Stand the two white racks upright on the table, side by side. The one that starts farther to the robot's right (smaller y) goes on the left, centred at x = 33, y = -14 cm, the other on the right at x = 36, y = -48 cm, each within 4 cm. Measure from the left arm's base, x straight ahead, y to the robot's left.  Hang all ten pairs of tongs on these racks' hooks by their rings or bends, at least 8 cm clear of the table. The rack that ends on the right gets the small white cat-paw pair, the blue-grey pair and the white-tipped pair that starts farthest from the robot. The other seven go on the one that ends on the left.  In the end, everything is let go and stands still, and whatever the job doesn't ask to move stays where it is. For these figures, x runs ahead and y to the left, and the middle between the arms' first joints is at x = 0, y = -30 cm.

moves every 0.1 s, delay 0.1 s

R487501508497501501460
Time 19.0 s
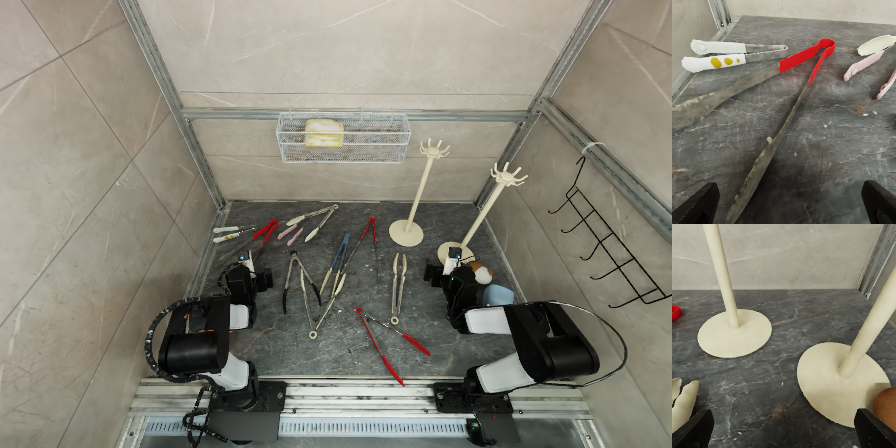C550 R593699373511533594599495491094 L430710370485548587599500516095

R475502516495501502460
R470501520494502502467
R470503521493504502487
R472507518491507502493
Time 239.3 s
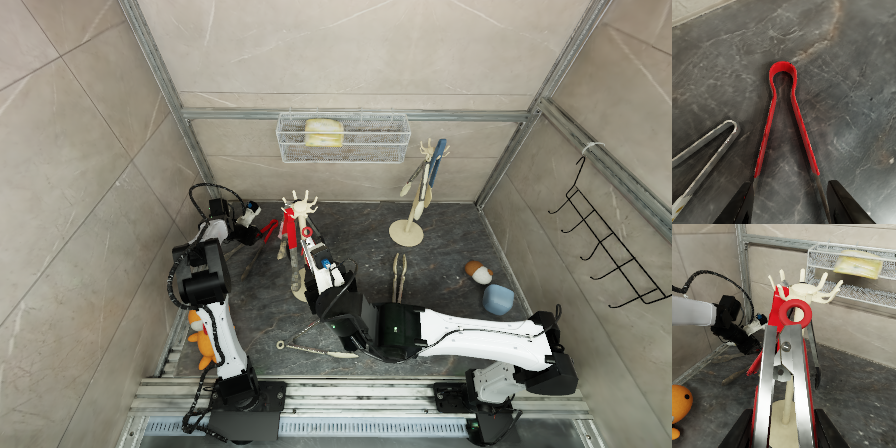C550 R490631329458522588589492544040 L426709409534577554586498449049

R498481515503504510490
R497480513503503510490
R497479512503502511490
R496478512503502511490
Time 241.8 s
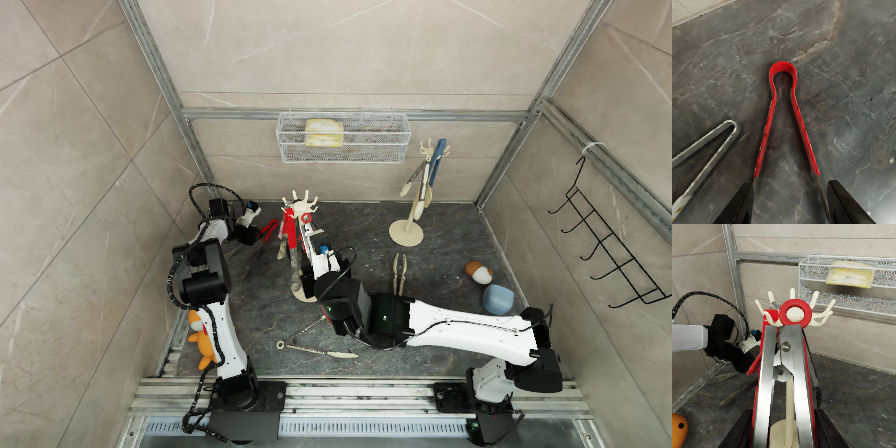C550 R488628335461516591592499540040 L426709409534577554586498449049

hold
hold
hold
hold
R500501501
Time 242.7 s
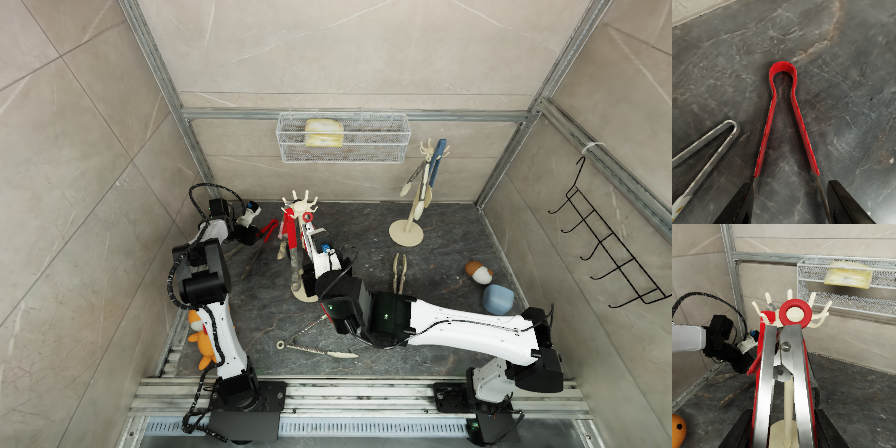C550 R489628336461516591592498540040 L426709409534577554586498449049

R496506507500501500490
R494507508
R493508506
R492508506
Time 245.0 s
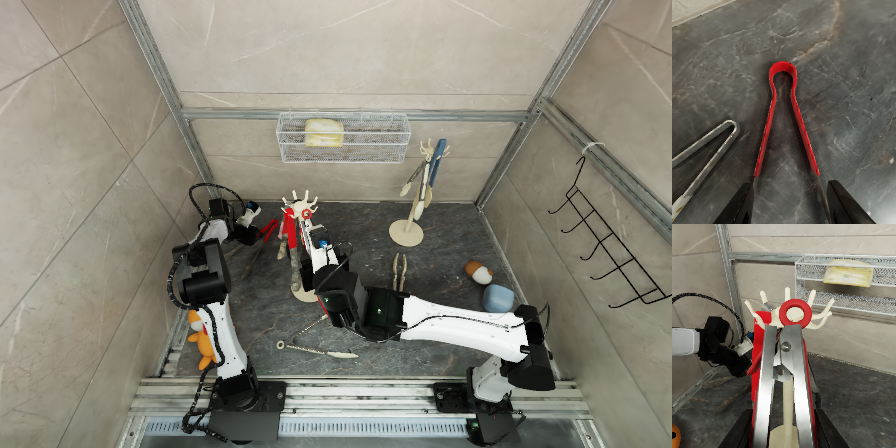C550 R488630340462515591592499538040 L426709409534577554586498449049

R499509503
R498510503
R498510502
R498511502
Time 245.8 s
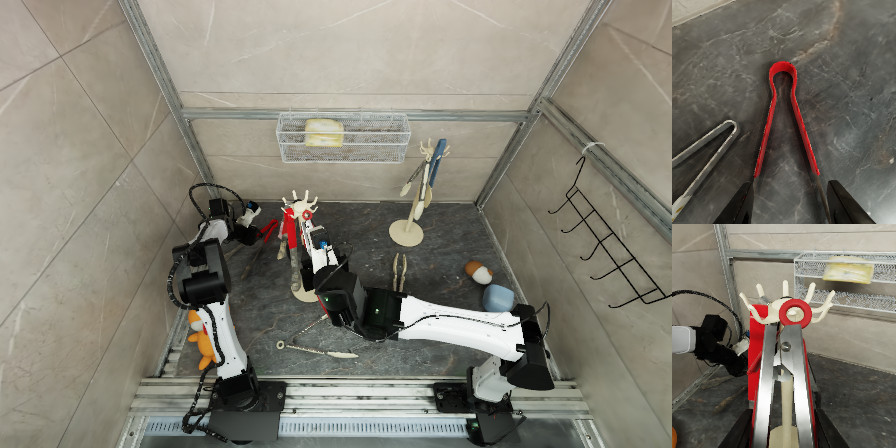C550 R488632341462515591592499538040 L426709409534577554586498449049

R497509502
R498507501
R499506500
R499506500
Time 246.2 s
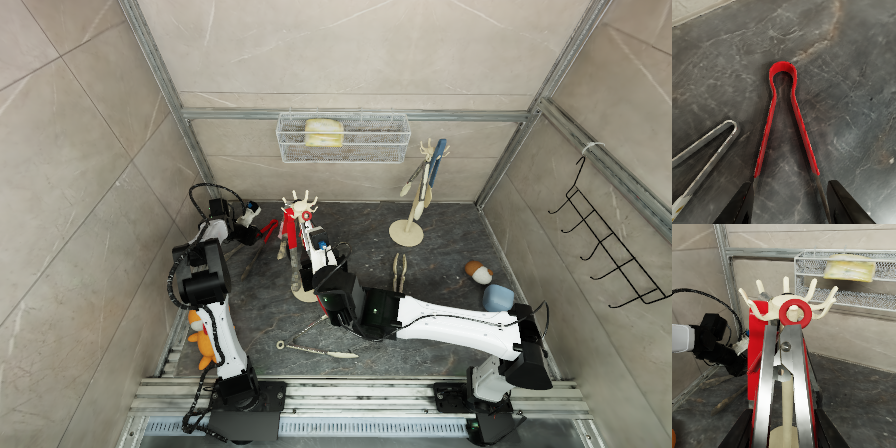C550 R487633342462515591592499538040 L426709409534577554586498449049

R499506500
R499505500
R499503501
R500502501
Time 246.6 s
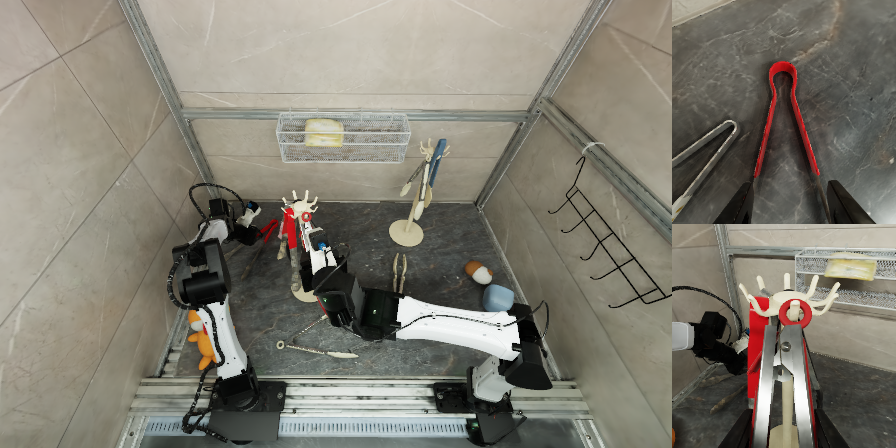C550 R487634342462516591592499538040 L426709409534577554586498449049

hold
hold
hold
hold
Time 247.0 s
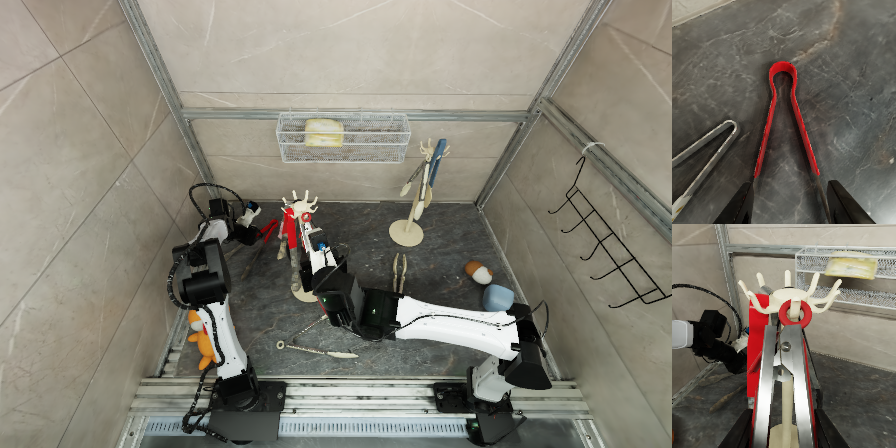C550 R487635342462516591592498539040 L426709409534577554586498449049

R499500500501501501490
R499501501502501501490
R499502502504501502490
R500502502504501502490
R500500502505501502490
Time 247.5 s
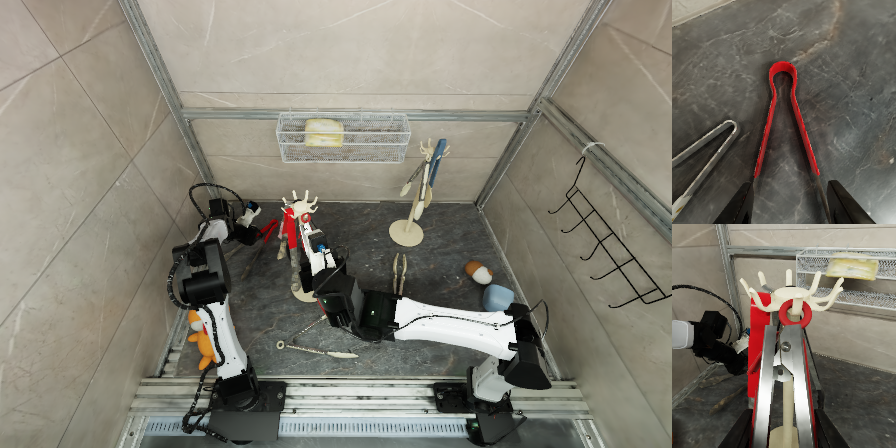C550 R487636342462514591592498539040 L426709409534577554586498449049

R500497503505501503490
R500497503506501503490
R500498504506501504490
R500498504507501504490
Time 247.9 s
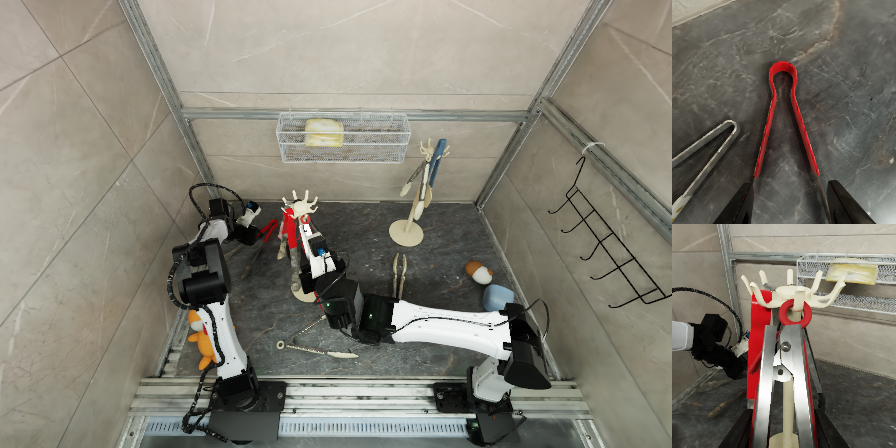C550 R486637343461510592592498539040 L426709409534577554586498449049

R500497504507501504490
R499497503507501504490
R499497503507501504490
R499497503507501504490
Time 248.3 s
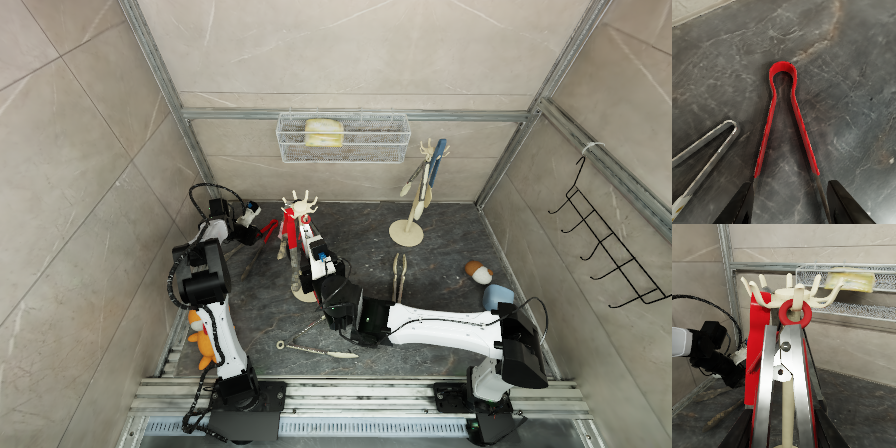C550 R486638344461503592592498539040 L426709409534577554586498449049

R500497503507501504490
R500497503507500504490
R500497503507500504490
R499497504507500504490
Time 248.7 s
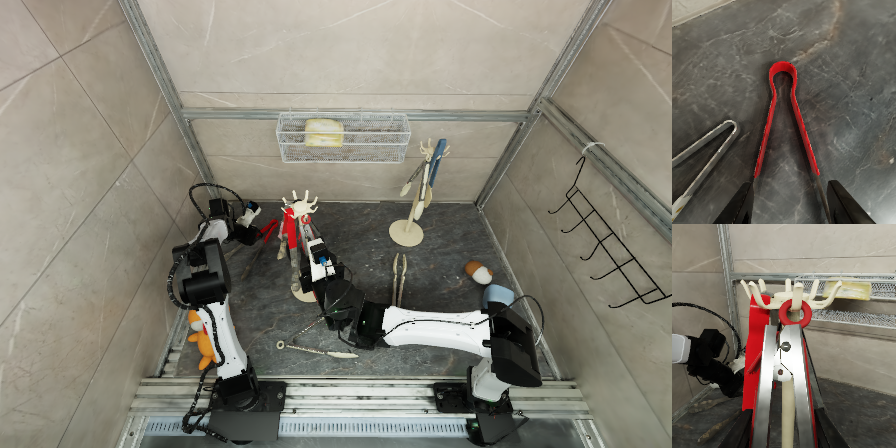C550 R486639345462496592593498538040 L426709409534577554586498449049

R499498504507500504490
R499498503507500504490
R499498503507500504490
R498498503507500503490
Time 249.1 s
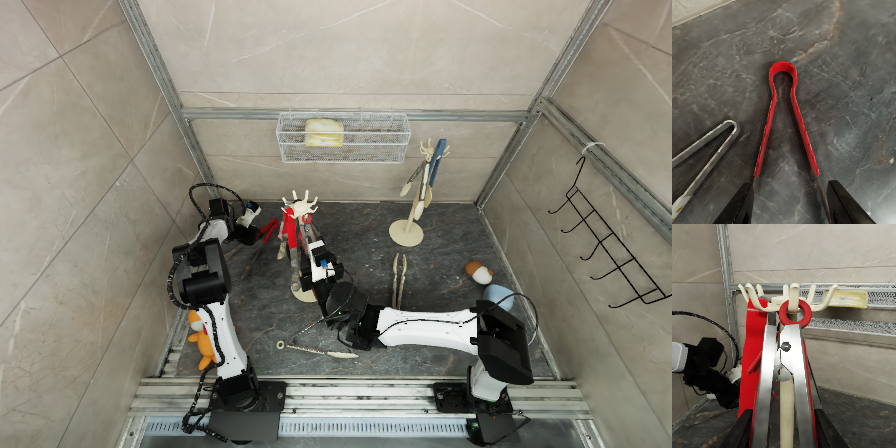C550 R486639346463489592593498537040 L426709409534577554586498449049

R498498503507499503490
R498499502507499503490
R498499502507499503490
R499498501505499503490
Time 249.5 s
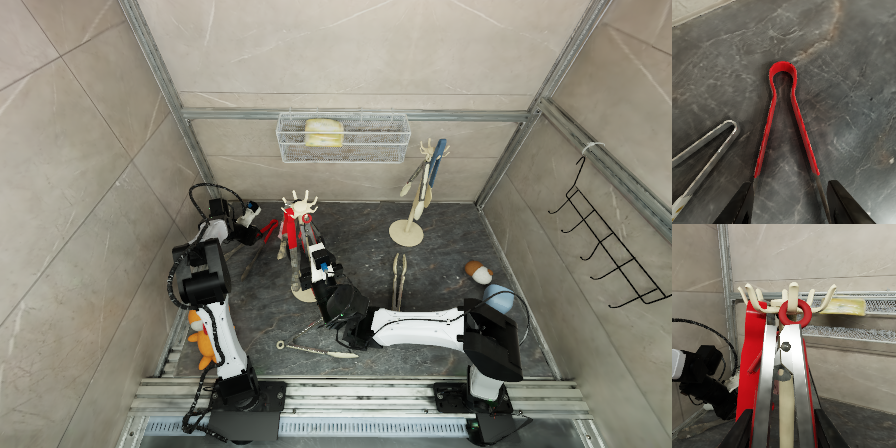C550 R485640347464482591593498536040 L426709409534577554586498449049

R499497500503499502490
R499497500
R499497500
R499498500
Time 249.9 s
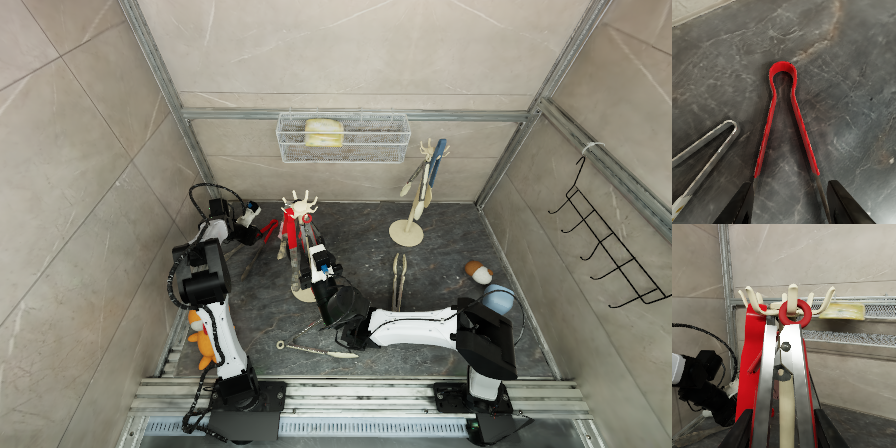C550 R485640347464479591593499536040 L426709409534577554586498449049

hold
hold
hold
hold
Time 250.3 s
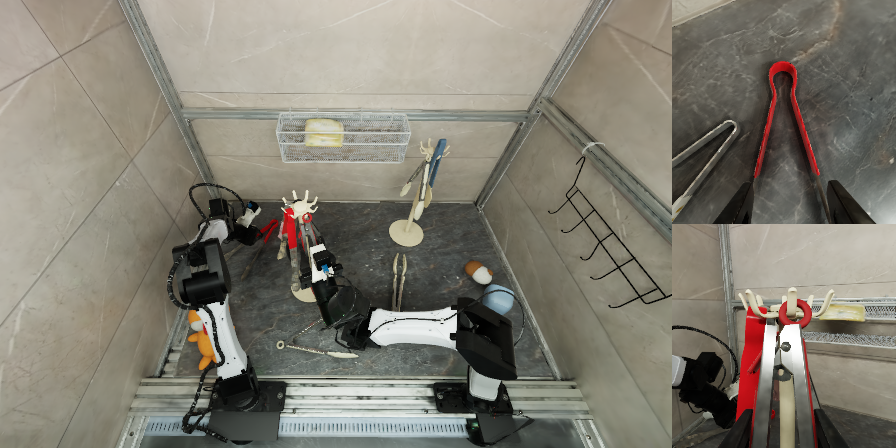C550 R485639347464478591593499537040 L426709409534577554586498449049

R499500500500500500529
R499500500500500500529
R499500500500500500524
R498502498
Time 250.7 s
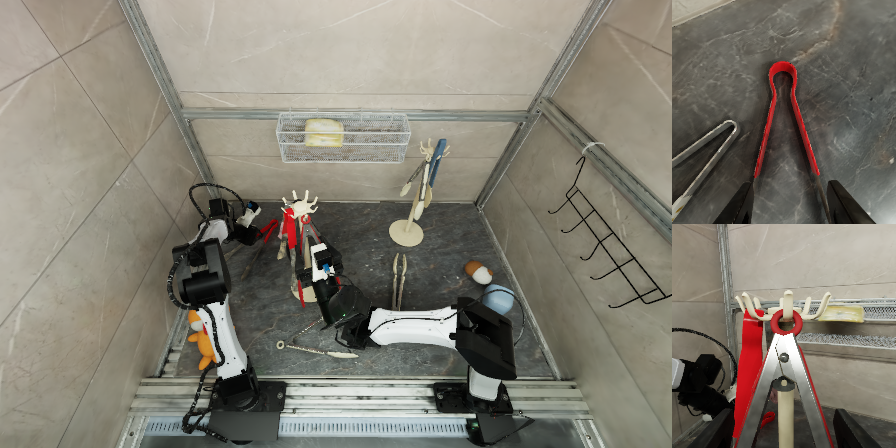C550 R486639348465477591593500536067 L426709409534577554586498449049

R497503498
R497503499
R498503500
R498503500
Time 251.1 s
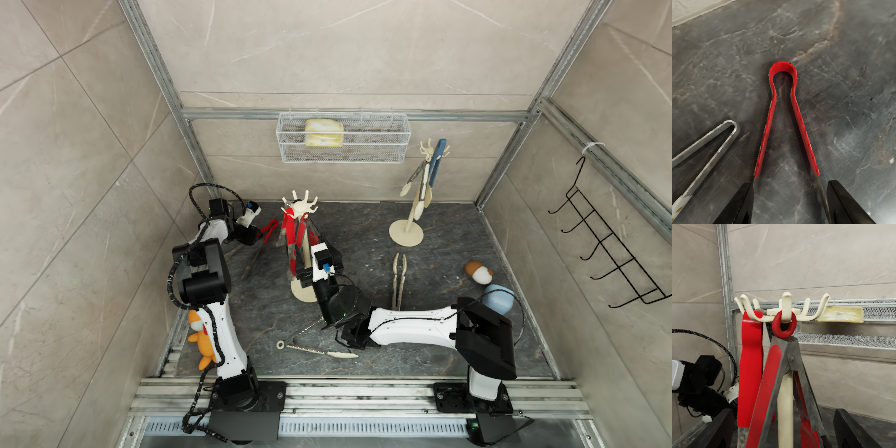C550 R486638348465477591593500536067 L426709409534577554586498449049

R499502500
R499502500
hold
hold
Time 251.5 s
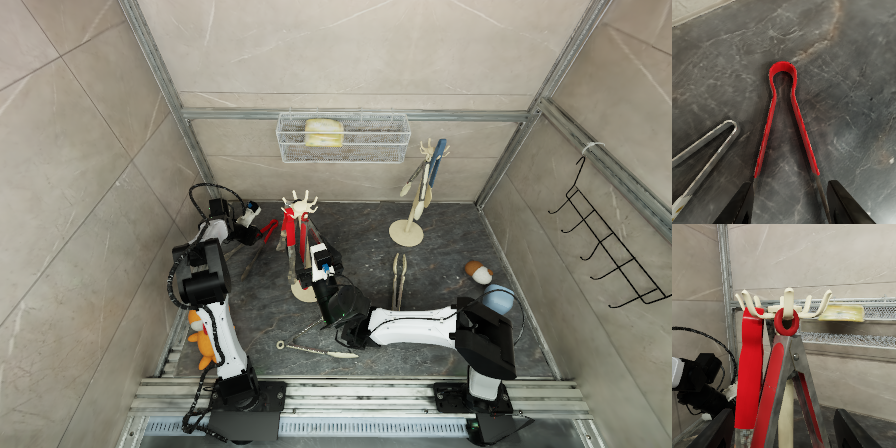C550 R485639348464478591593499536067 L426709409534577554586498449049

R505497486
R511493473
R512495469499497497500
R516495472499495495500
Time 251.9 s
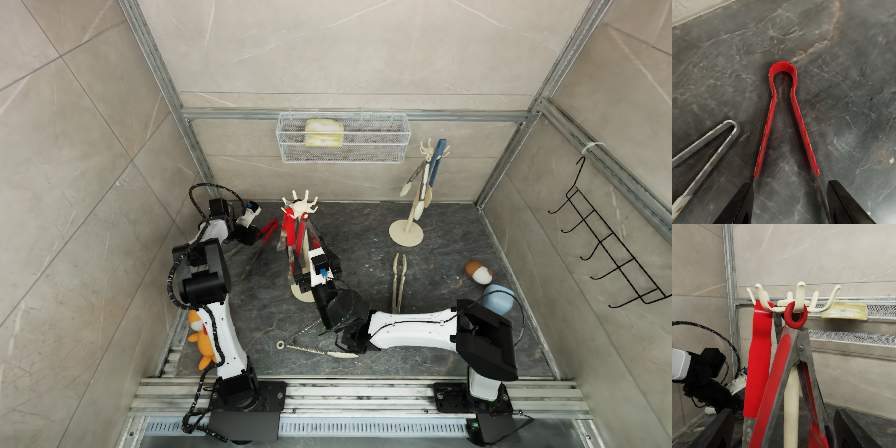C550 R484641344462479590592497538067 L426709409534577554586498449049

R515499483498494493500
R509509487497491490500
R502525487495488486500
R498535486493486484500
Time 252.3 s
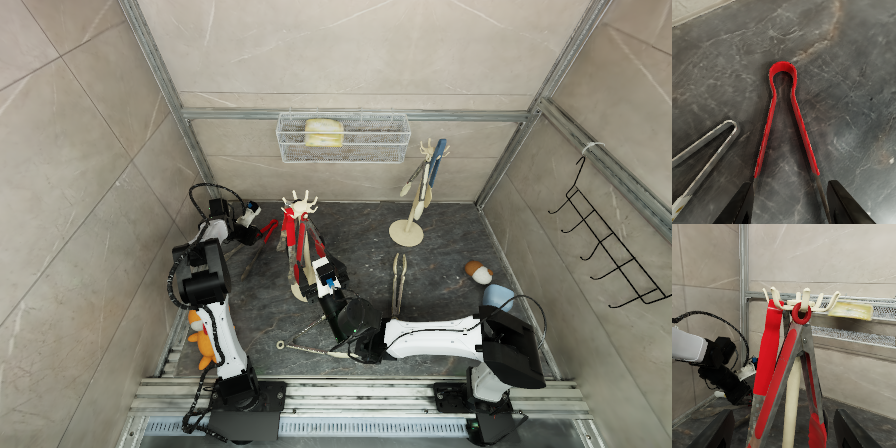C550 R487641338455484588589491544067 L426709409534577554586498449049

R497542484492484484500
R497543484491484485500
R498545485491483485500
R498545486490483486500
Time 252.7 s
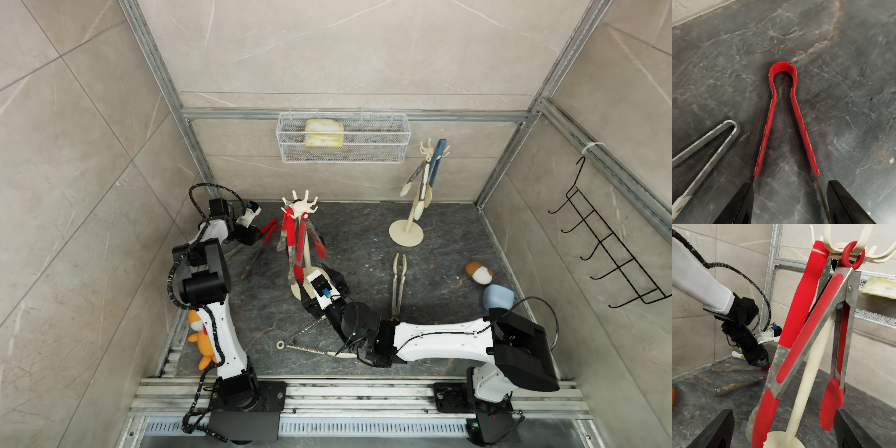C550 R485654333441500581579478558067 L426709409534577554586498449049

R500544488490484486500
R502543490489484486500
R503541490489484487500
R505540490489484487500
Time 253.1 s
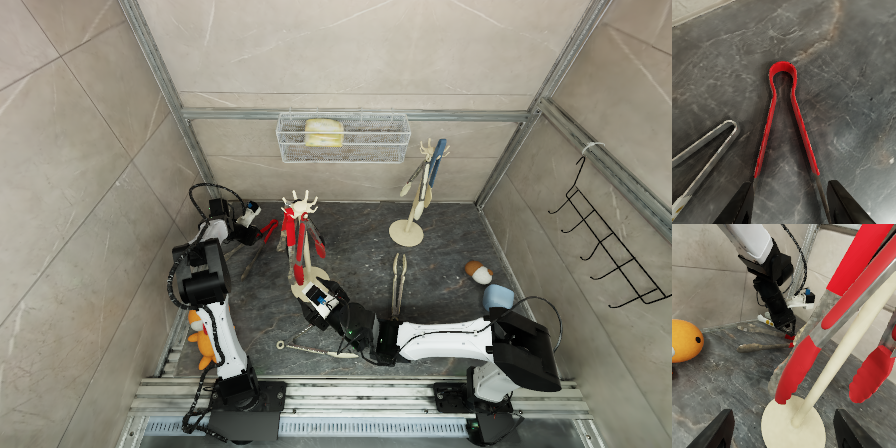C550 R484669330430519569564472572067 L426709409534577554586498449049

R505538490489484487500
R505536489489484487500
R504534489490485487500
R503533488490485487500
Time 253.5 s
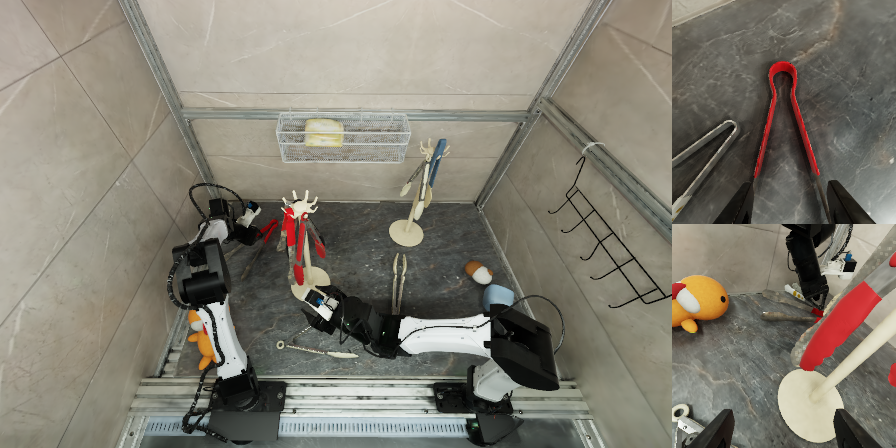C550 R484680329425536556548472583067 L426709409534577554586498449049

R501531488491485487500
R499529489491484488500
R497525489491484488500
R496521489492484489500
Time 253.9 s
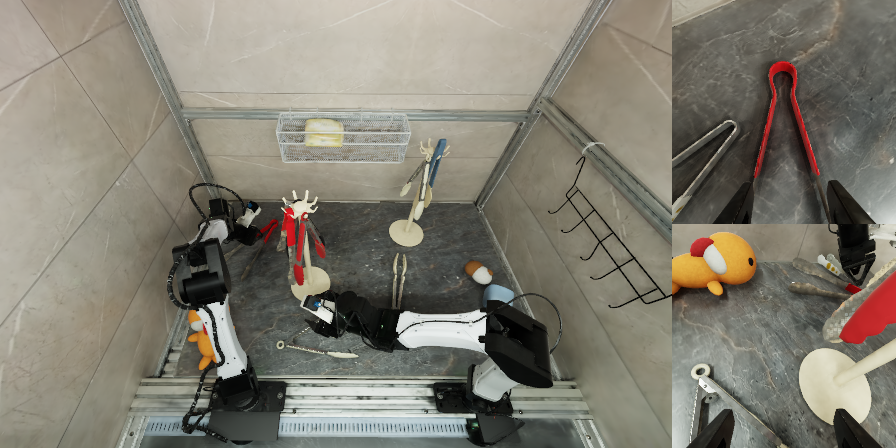C550 R485690326424551541532475591067 L426709409534577554586498449049

R496520487492483489500
R498520486491482489500
R500522485491482488500
R501522484490481488500
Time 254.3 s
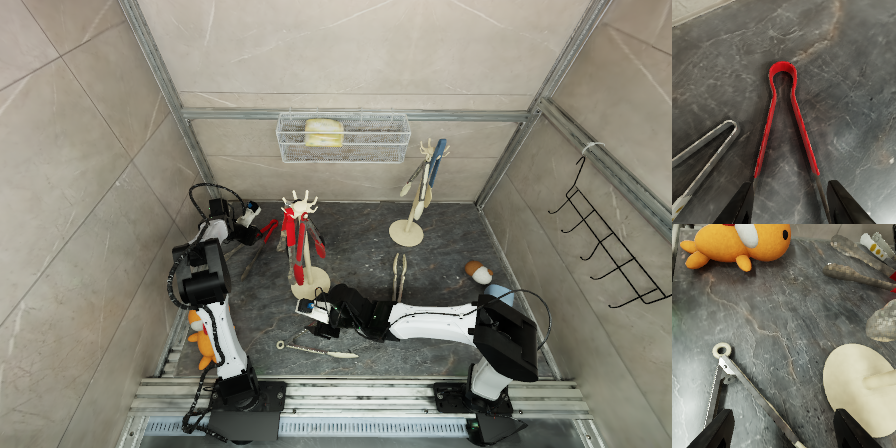C550 R483696323426562524515481597067 L426709409534577554586498449049

R502521482490481488500
R504519482491482489500
R506516483492485491500
R506513485493487492500
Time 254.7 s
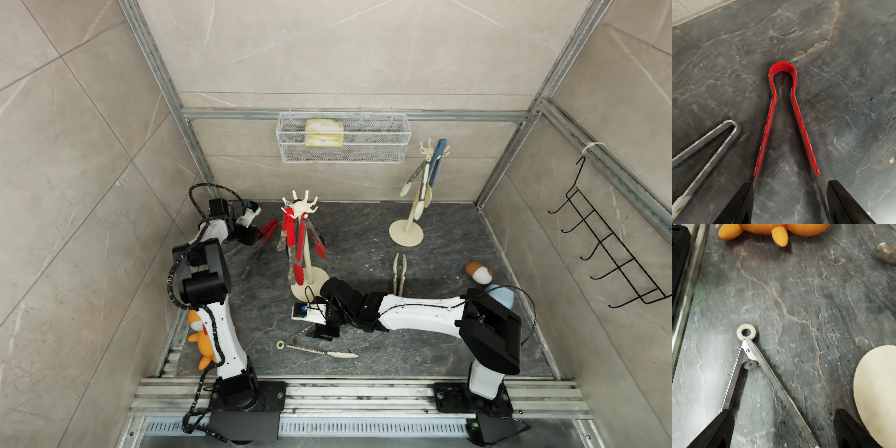C550 R482702320431572506497489599067 L426709409534577554586498449049

R506511488493489494500
R505509490494490495500
R506509490494491495500
R505509490494491495500
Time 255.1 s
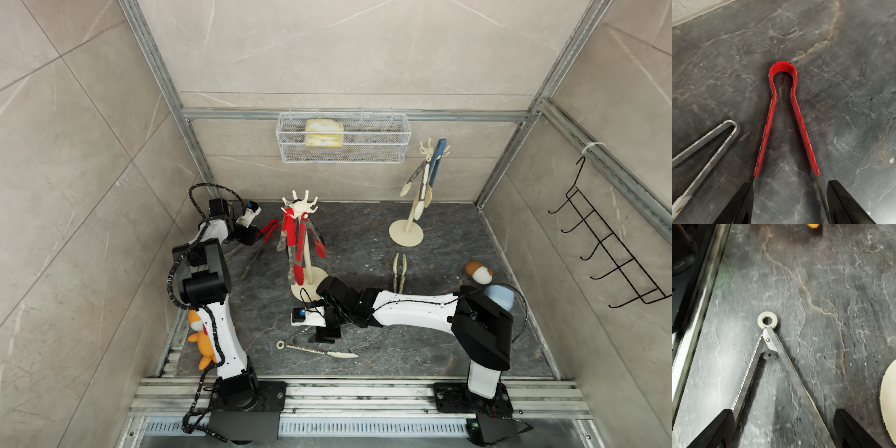C550 R483705317435576496487495599067 L426709409534577554586498449049

R504506492495492496500
R504504495496495498500
R505502497497497499500
R504501497
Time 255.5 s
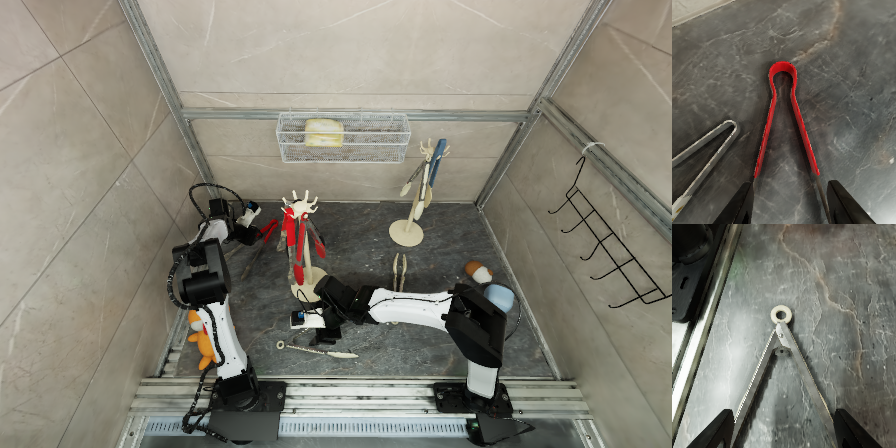C550 R483707315439578489481498598067 L426709409534577554586498449049

R503501498
R503500499
R502501499
R502501499
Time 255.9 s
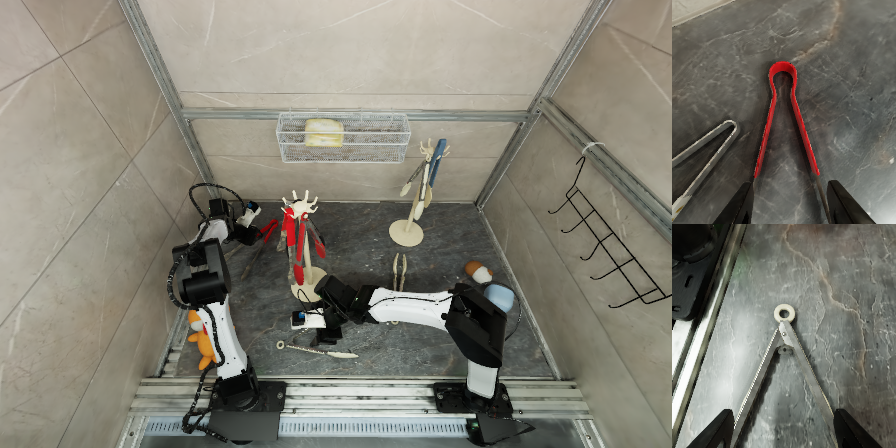C550 R483707315439578488480500598067 L426709409534577554586498449049

hold
hold
hold
hold
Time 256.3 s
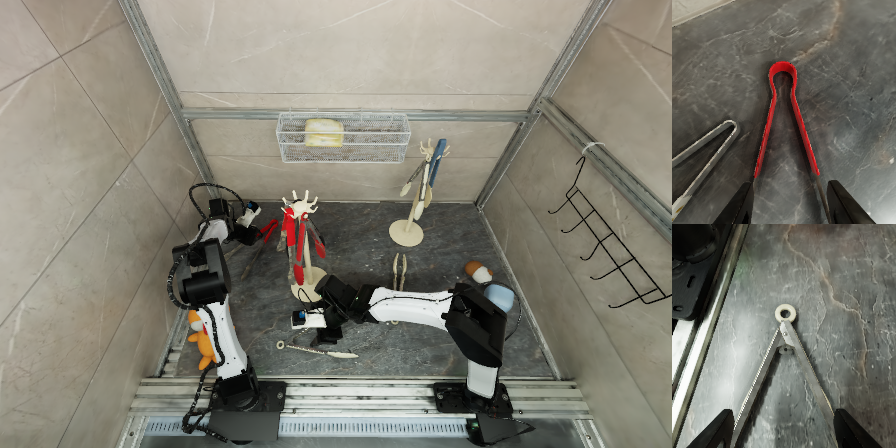C550 R483707314439578487479500598067 L426709409534577554586498449049

R495513499500500499519
R489522499500501499519
R488523499500501500511
R486521500
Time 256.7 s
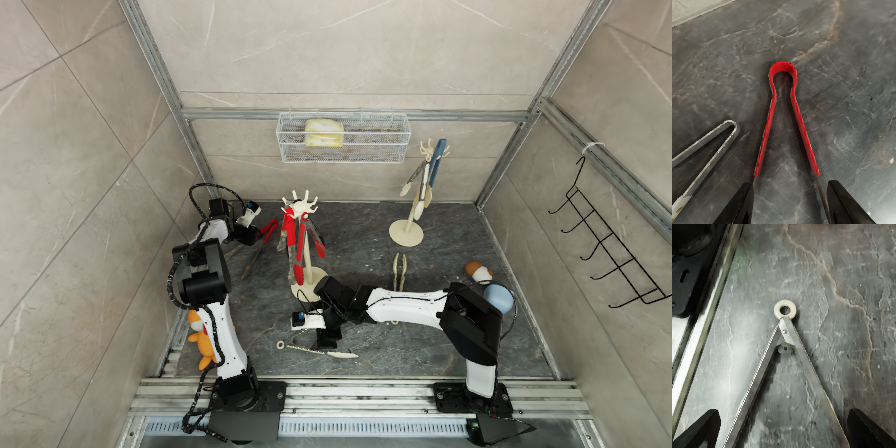C550 R483711315440579486479502598086 L426709409534577554586498449049

R484514499502501502500
R483513498502501502500
R485512498502502502500
R485509500502502502500
